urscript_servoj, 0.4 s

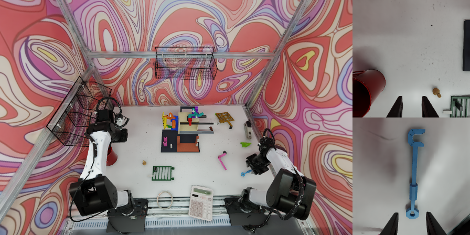R joints -25 75 42 -56 0 42, 173 -383 55, 1 1 -100, -92 -39 -2, 33. L joints 12 79 74 -62 7 11, 309 347 201, 41 -5 -91, 0 -100 5, 22. Camera -123 65 890, 64 -2 -77, -2 -100 1
servoj([-0.4314, 1.3023, 0.7331, -0.9751, -0.0009, 0.7265]) # right
rq_move(163) # right
servoj([0.2178, 1.3725, 1.2880, -1.0740, 0.1216, 0.1888]) # left
rq_move(192) # left

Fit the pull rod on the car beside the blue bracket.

servoj([-0.4417, 1.3480, 0.6947, -0.9055, -0.0062, 0.7256]) # right
rq_move(160) # right
rq_move(191) # left
